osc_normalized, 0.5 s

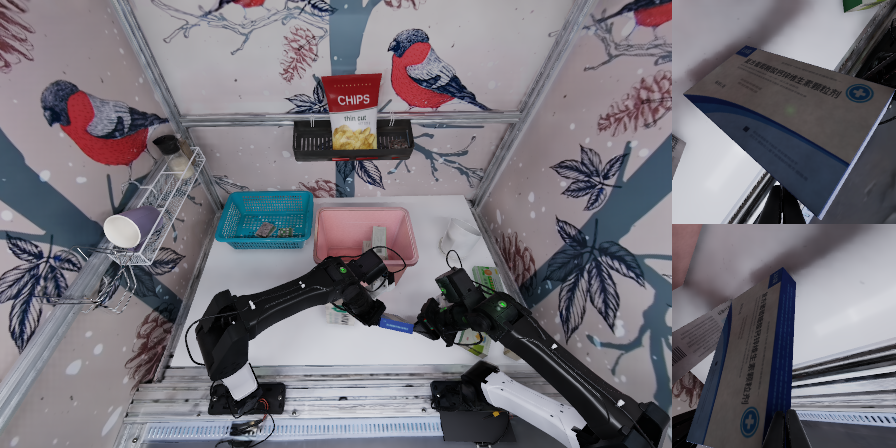R 137 -153 152, 13 51 -85, -62 -63 -47, 0. L 154 -44 159, -15 -45 -88, -68 -60 42, 0. Camera -122 61 886, 65 0 -76, -1 -100 0

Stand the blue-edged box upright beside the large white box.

[-0.218, 0.228, 0.031, 0.022, -0.006, -0.025, 1.00, -0.240, 0.220, -0.013, 0.018, -0.079, 0.004, 1.00]
